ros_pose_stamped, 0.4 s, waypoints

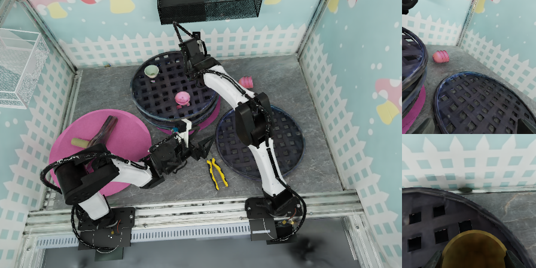R 572 -60 177, 80 -2 -60, -4 -100 -2, 59. L 247 -68 153, 65 -76 -5, -70 -62 36, 79. Camera -139 -50 899, 46 -1 -89, -6 -100 -2
right_pose: {position: {x: 0.5722, y: -0.0601, z: 0.1770}, orientation: {x: -0.895, y: 0.022, z: -0.446, w: 0.001}}
right_gripper: {position: 0.0587}
left_pose: {position: {x: 0.2472, y: -0.0684, z: 0.1530}, orientation: {x: 0.703, y: -0.177, z: 0.563, w: 0.397}}
left_gripper: {position: 0.0786}

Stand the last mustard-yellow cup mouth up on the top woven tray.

right_pose: {position: {x: 0.5678, y: -0.0546, z: 0.1575}, orientation: {x: -0.907, y: 0.075, z: -0.414, w: -0.010}}
right_gripper: {position: 0.0481}
left_gripper: {position: 0.0801}
